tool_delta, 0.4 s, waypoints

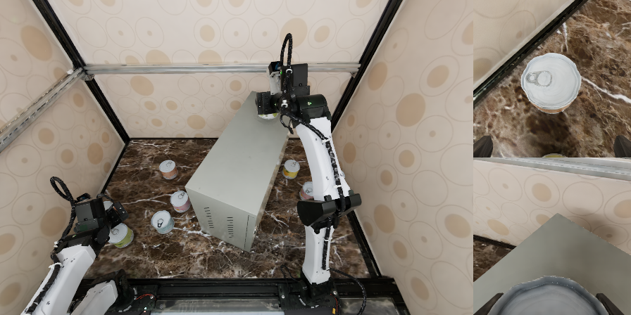R 109 383 587, -25 47 85, 96 1 28, 74. L -488 695 287, -48 70 53, 74 0 67, 97. Camera 799, 0 77 64, 100 0 0

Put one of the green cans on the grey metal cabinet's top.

R486499515500500500485 L509500564499500501500
